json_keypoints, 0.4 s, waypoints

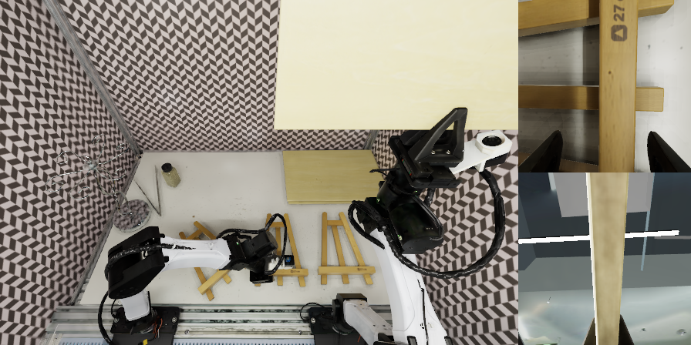R 140 -304 688, 5 -1 100, 100 0 -5, 9. L 145 -88 36, 4 -47 -88, -100 0 -5, 58. Camera -110 -59 881, 63 1 -78, 0 -100 -1
{"right": {"points": [134.7, -303.7, 568.5, 126.2, -304.4, 689.1, 154.7, -304.4, 687.7]}, "left": {"points": [139.8, -32.0, 142.3, 106.2, -87.8, 34.3, 184.1, -88.2, 38.4]}}

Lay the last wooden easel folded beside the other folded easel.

{"right": {"points": [135.0, -303.5, 568.3, 130.7, -304.2, 688.7, 150.7, -304.2, 687.7]}, "left": {"points": [139.6, -28.8, 148.1, 105.7, -83.9, 39.7, 183.9, -84.4, 43.8]}}
